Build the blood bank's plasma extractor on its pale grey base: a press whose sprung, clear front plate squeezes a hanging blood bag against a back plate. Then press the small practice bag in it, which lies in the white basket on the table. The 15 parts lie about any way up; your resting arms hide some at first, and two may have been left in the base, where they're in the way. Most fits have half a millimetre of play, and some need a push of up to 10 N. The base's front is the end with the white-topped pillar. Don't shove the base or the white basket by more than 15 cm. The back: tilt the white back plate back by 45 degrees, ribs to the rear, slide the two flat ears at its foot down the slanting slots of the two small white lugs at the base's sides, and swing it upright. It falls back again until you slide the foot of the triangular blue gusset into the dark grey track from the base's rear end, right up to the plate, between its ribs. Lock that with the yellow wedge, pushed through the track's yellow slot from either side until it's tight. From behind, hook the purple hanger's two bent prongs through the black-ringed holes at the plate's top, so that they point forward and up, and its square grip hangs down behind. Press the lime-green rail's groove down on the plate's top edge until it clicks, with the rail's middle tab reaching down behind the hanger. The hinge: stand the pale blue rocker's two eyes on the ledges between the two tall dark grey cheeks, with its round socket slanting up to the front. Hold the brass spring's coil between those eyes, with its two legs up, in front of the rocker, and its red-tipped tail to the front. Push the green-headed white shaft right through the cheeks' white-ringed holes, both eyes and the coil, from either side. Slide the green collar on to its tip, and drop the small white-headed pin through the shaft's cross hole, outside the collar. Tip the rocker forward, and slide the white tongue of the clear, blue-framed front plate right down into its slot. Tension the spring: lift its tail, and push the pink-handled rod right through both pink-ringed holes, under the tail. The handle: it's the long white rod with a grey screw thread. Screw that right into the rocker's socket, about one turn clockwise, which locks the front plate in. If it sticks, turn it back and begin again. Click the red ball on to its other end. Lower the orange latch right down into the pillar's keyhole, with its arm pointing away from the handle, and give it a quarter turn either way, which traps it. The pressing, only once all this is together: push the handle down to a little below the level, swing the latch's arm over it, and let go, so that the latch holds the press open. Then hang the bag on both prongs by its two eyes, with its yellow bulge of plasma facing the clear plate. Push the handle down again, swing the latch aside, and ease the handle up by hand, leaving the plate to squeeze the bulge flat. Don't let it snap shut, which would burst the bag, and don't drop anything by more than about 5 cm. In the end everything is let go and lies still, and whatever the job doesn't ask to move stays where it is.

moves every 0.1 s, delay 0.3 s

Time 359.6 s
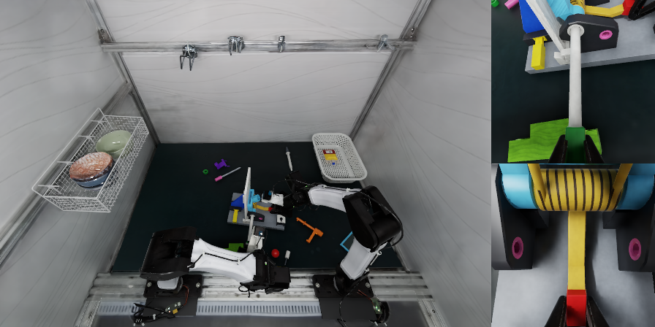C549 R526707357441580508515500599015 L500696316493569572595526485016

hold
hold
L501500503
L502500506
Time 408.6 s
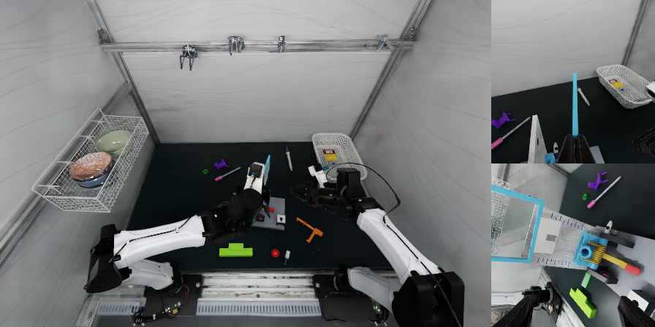C549 R541660352416538538549584525074 L511634352536518591593497464005

R483505516495507506500 L489523499498491506496
R487503514498506505500 L492520498498494507496
R493502511500505503500 L494520497498496507496
R497503509502505501500 L495520497498497508496
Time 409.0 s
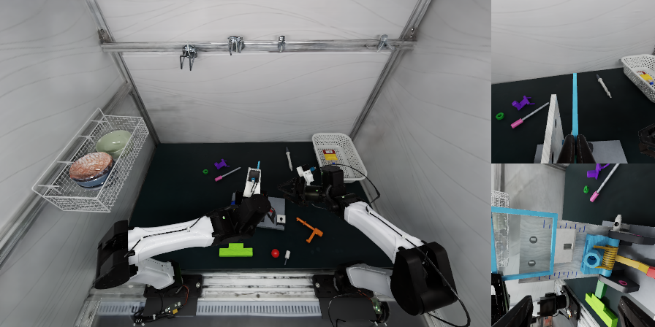C549 R531665357413536533540591507074 L506645354518524595598502481005

R500503507503504500500 L496519497498497508496
R500503506503503499500 L496518497498497507496
R501504505503503499500 L497516498498498507496
R501504505503503499500 L497511499499498505496
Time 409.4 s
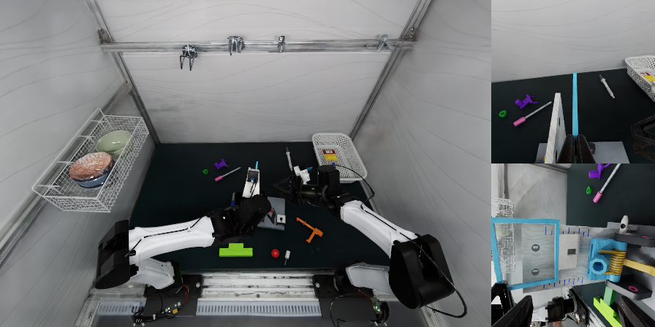C549 R528665358412534534537593503074 L505646354516524596598502483005

R500504504503502499500 L498505500
R500502503
R500500503
hold
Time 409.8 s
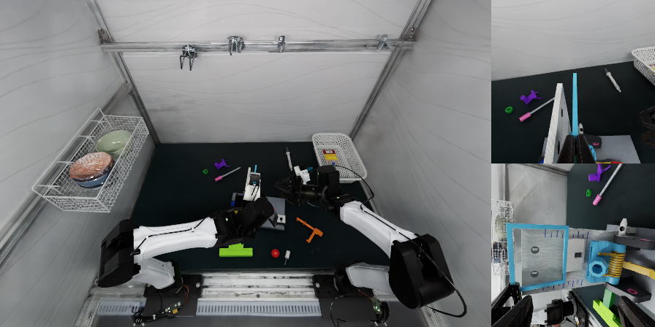C549 R528665359413533535537593503074 L505650354513526596598508485005

hold
hold
hold
L500501496499501499496
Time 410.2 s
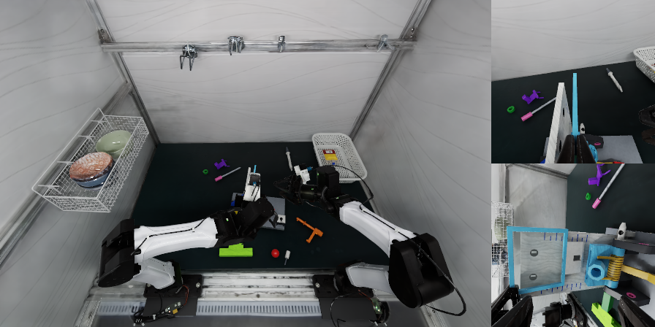C549 R528665360413533537537593505074 L504650354512526596599509485005

L499502493
L498503491497501499496
L496501491497501499496
L495498493498500498496
L496497495
L496497497500500497496
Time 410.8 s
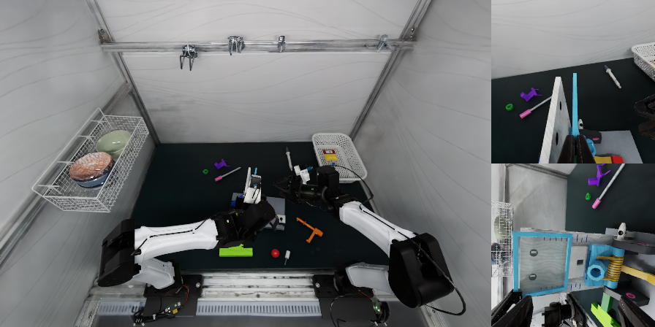C549 R528665360413533537538593505074 L505652352513528595598509484005

L496496498500500497496
L497495498
L498493499500500497496
L498492499501500497496
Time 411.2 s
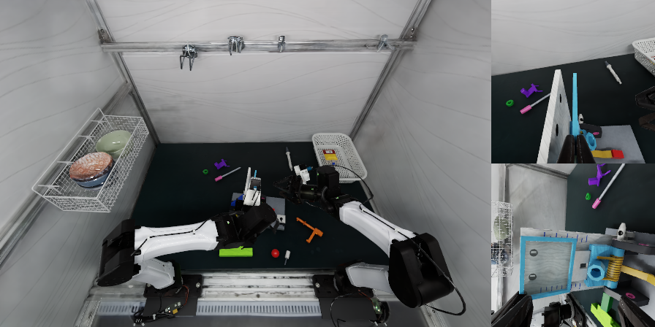C549 R528665360413533537538592505074 L504654351512530595598510484005

L498492499501500497496
L498492499501500497496
L498493499
L498494499
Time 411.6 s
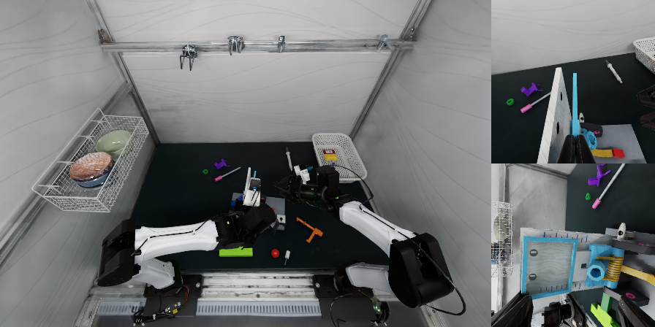C549 R528665360413533537538592505074 L504654351512530595598509484005

L499497500
hold
hold
hold
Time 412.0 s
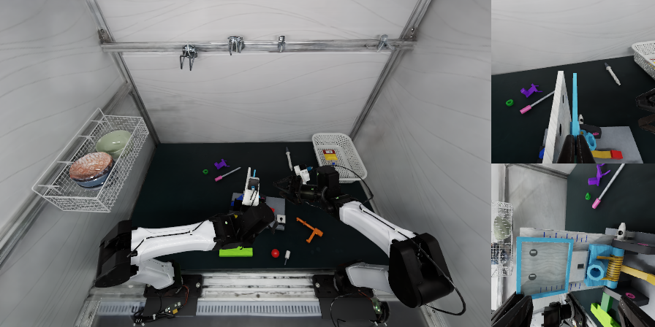C549 R528665360413533537538592505074 L503652351513529595599507484005

hold
L501500501
L501502501
L501502501
L501504501
L501506501
L501507501
L501508501
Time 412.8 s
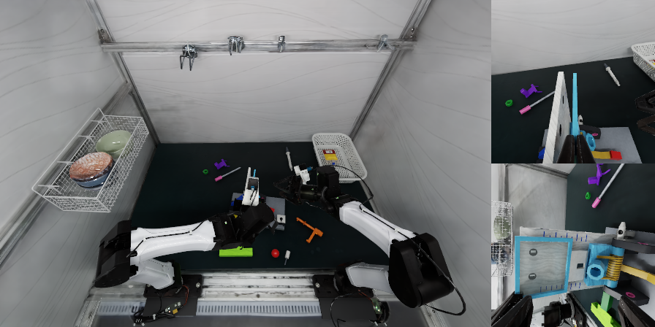C549 R528666360413533536538593505074 L504652351513529595599506484005

L501508501
L501508501
L502506501
L502505501
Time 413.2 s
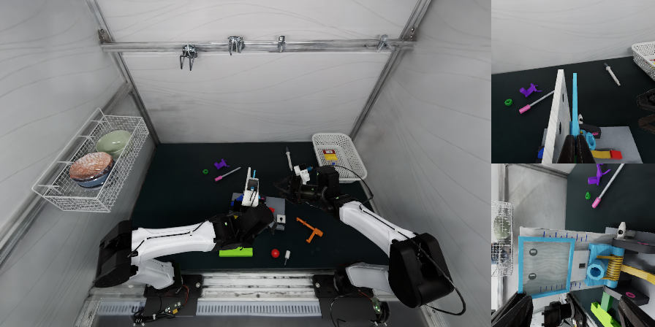C549 R528666360413533536538593505074 L503654350513528595599506484005

L502505501
L502505501
L502505501
L502505501
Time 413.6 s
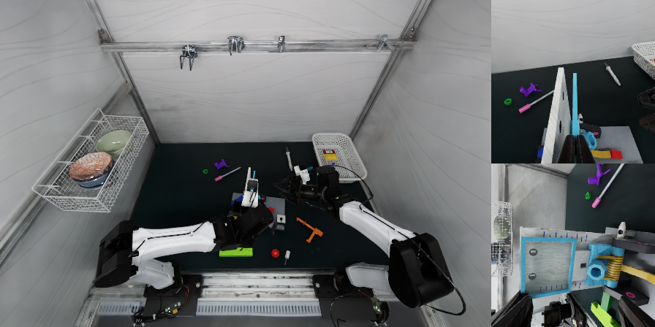C549 R528666360413533536538593505074 L503654350513528595599506484005

L501504501
L501503500
hold
hold
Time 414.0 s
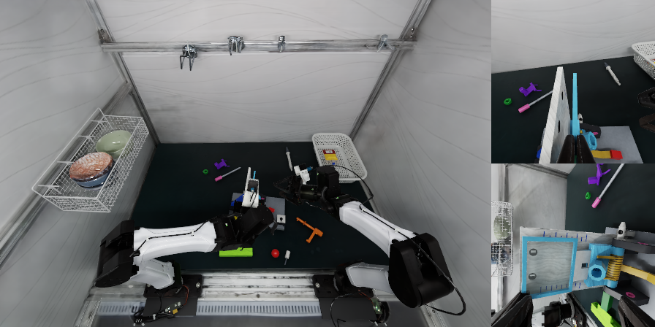C549 R528666360413533536538593505074 L504655351513528595599506485005

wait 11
L499500500499500500509
L497501500499500499500
L497502500
L498503500
L498504499499500498500
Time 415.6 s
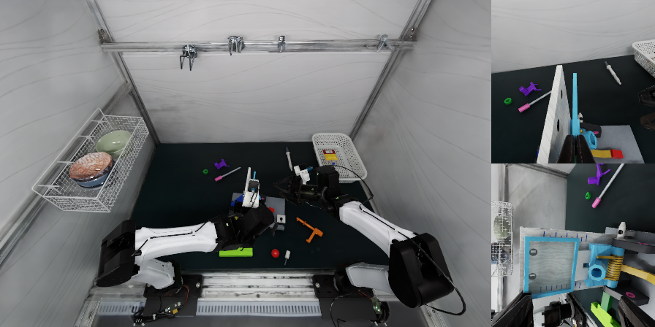C549 R528666360413533536538593505074 L504655351513529595599507485005

L498504500
L498505500
L498505500499501498500
L499507500
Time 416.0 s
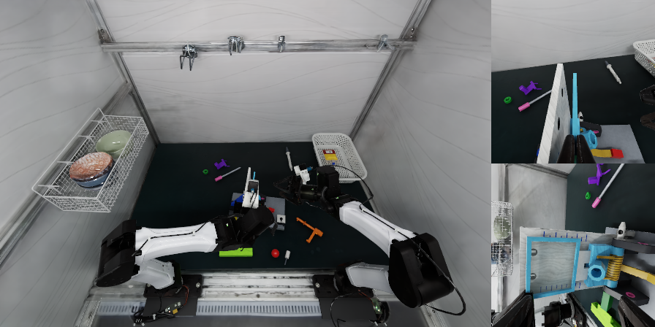C549 R528666360413533536538593505074 L503656351513529595599506485005

L499508499
L500510499
L499512499498502499500
L499513499
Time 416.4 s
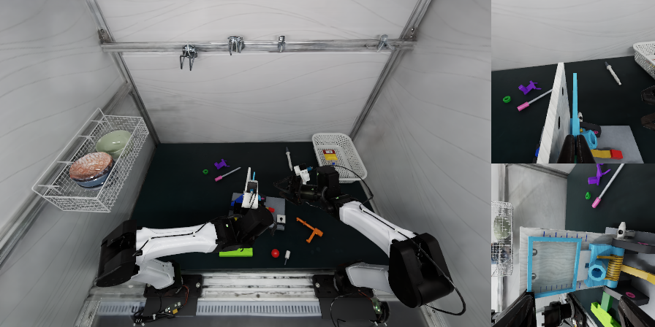C549 R528666360413533536538593505074 L503657351513528595599505486005

L501515499497502500500
L502516498497502501500
L502518498497502501500
L502520499497503502500
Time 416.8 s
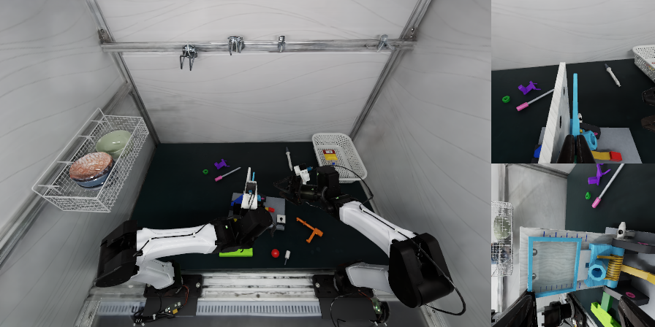C549 R528666360413533536538593505074 L503657351513526596599503486005

L502522499496503502500
L503523499496503503500
L503525499495503503500
L503524499495503504500
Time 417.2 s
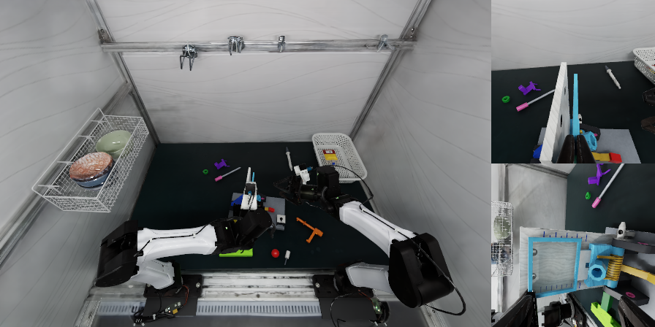C549 R528666360413533536538593505074 L503657350512525596599501487005

L503524499495504504500
L503524499495504504500
L503524499495504504500
L503523499494504505500
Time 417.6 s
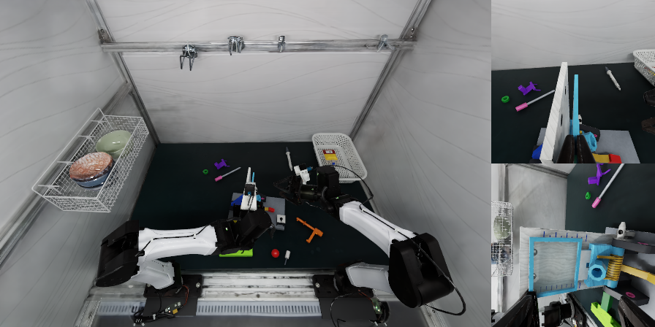C549 R528666360413533536538593505074 L503657350512524596599500488005

L504521499494504505500
L503521499494504505500
L503521499494504505500
L502510499496502504500
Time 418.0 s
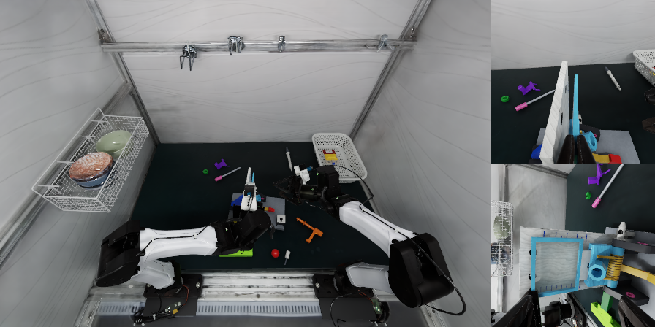C549 R528666360413533536538593505074 L503658350512524596599500488005

L500499500497501503500
L499501500497501502500
L498504500497501501500
L499506500
L499508500
L500510500
L500513500
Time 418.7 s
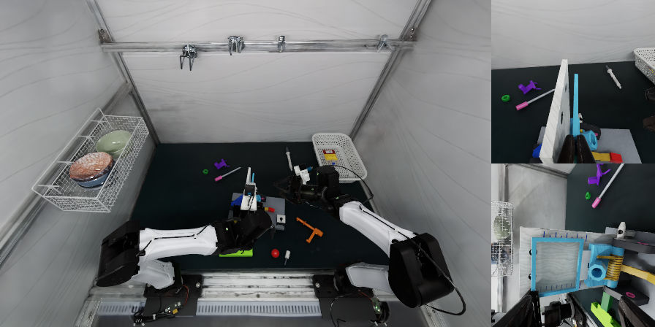C549 R528666360413533536538593505074 L503658350512525596599501488005

L502512500498501502500
L503512500498501503500
L503511500498501503500
L503511500498502503500
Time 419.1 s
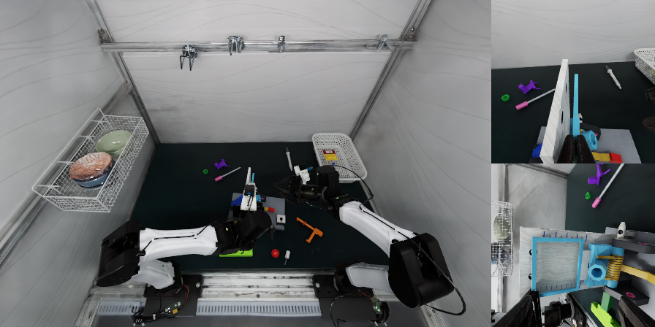C549 R528666360413533536538593505074 L502658350512525596599500488005

L503511500497502503500
L503511500497502503500
L502511500497502503500
L503511500497502503500
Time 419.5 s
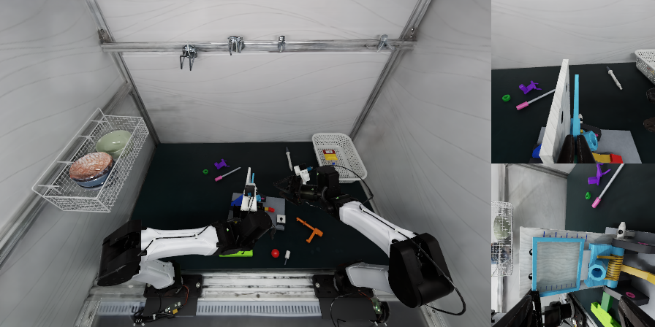C549 R528666360413533536538593505074 L502658350511524597599501489005

L503511500497502503500
L502511500497502503500
L502507500498502502500
L501504500499501501500
L501504500
L501504500
L501504500
L502504499
L501504500
L501504500
L501504500
L501504500
L501504500
L501502500499500500514
L500500500500500500505
L498498500
L496492500502498498495
L496491500502498498500
L496491500502498498500
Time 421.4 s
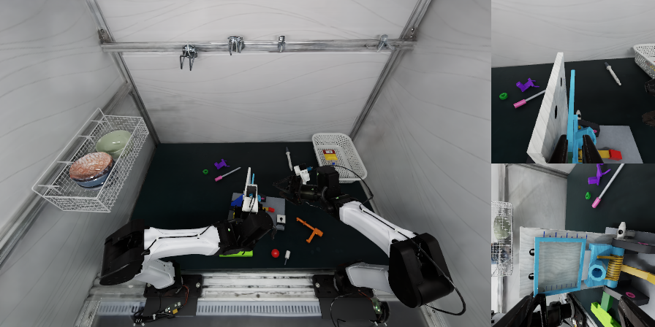C549 R528666360413533536538593505074 L504661350512526596599502487013

L496491500502498498500
L496491500502498498500
L495489490502498498500
L495487483502498498500
L494486479502498498500
L495485480502498498500
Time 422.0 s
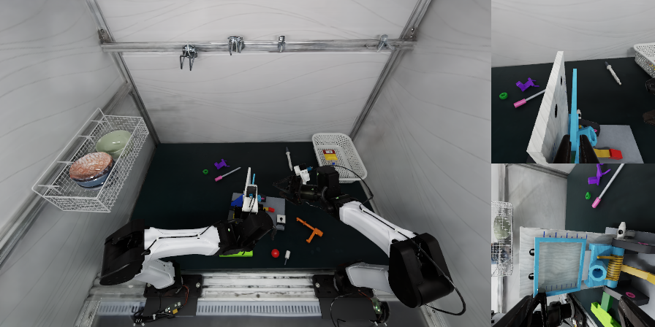C549 R528666360413533536538593505074 L503661350512526596599502487010

L495485485502498498500
L494484489502497498500
L494483491503497497500
L494482492503497497500
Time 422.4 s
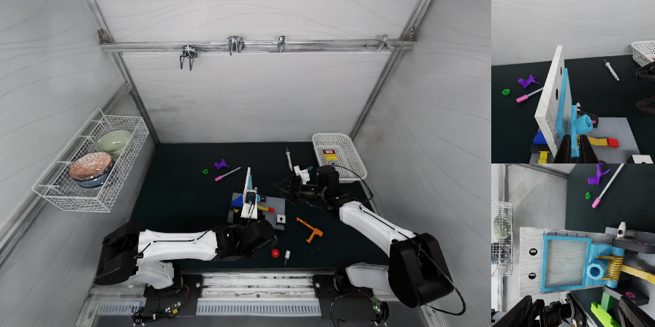C549 R528666360413533536538593505074 L503661345513526596599502486010

L495482492503497497500
L495482492503496497500
L495483494503497497500
L495485497503497497500
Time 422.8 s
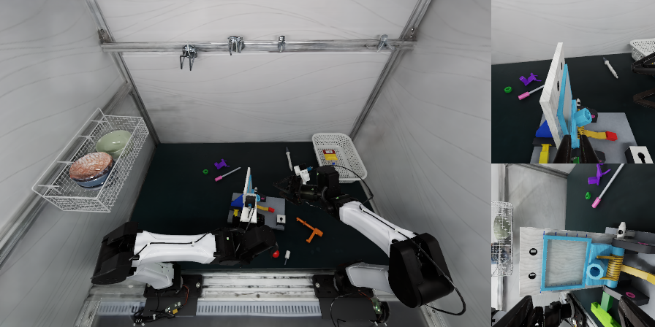C549 R528666360413533536538593505074 L502660341513527595599503486010

L495486499503497498500
L496486500503497498500
L497485500503497498500
L497485500503498497500
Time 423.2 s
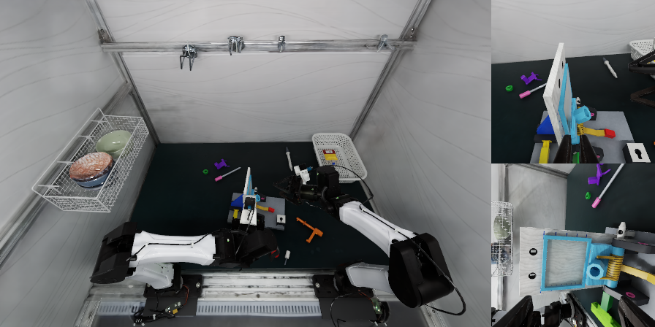C549 R528666360413533536538593505074 L502659339513527595599502486010

L498487500503498497500
L498492500
L499496500
L500498501
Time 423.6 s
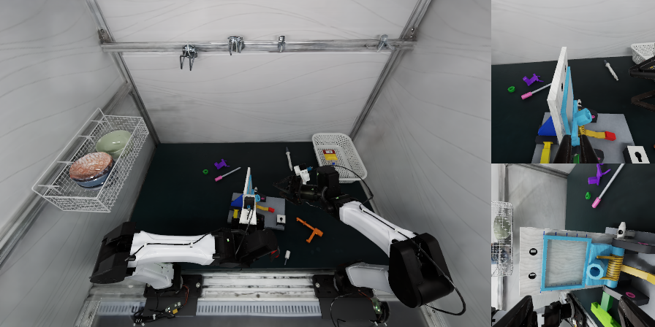C549 R528666360413533536538593505074 L501657339511525596599501488010

L501500500
hold
L500488493497501504533
L499477485494501507533
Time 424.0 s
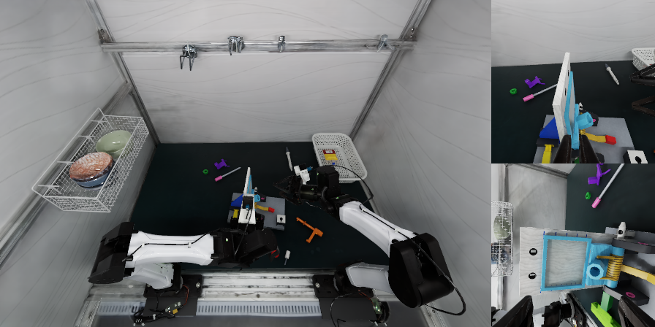C549 R528666360413533536538593505074 L501656339510524597599500489010

L489467494486500516517
L476472508478498527500
L461491520469499535500
L453508523463501538500
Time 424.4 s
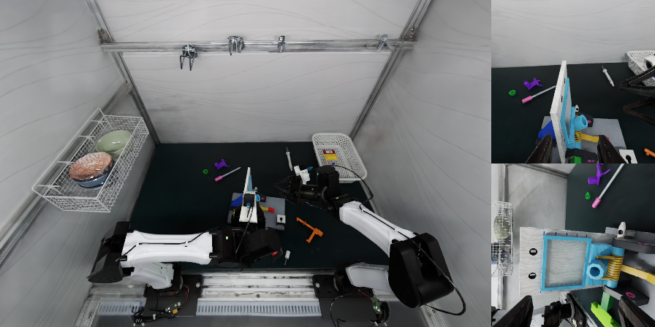C549 R528666360413533536538593505074 L502650337512525596599499488042

L451525517457507536500
L455532513454511532500
L462540511452516523500
L469544511451520515500
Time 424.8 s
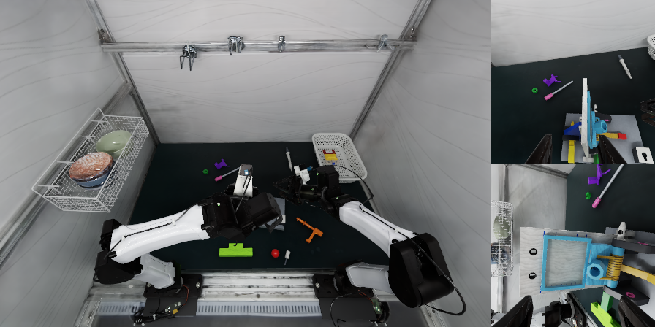C549 R528665360413533536538593505074 L495634344502543590599511492042

L478550517453526504500
L487552523456531495500
L494554533466535485500
L501553542476537476500
